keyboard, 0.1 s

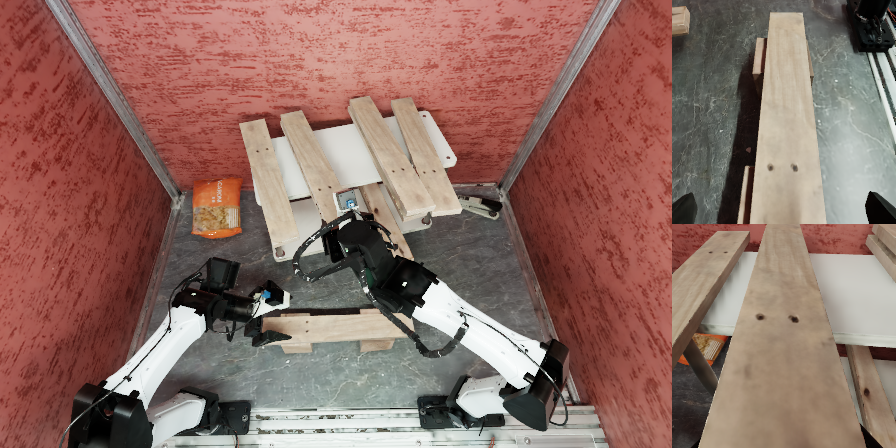R -3 639 437, -33 33 88, 94 0 35, 66. L -133 837 293, 83 55 2, 4 -2 -100, 93. Camera 1005, -1 83 56, 100 2 0

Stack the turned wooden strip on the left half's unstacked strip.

R> d2 w1 q1 x6 L> x1
